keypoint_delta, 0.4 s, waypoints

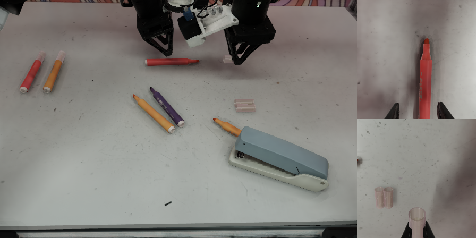R 121 320 480, -1 99 12, -15 -12 98, 14. L -16 363 583, 34 94 9, 11 6 -99, 37. Camera 411, 2 71 70, 100 -3 0

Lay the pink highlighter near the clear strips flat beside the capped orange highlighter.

R500500500498498514502502486 L502533499495499478496507487
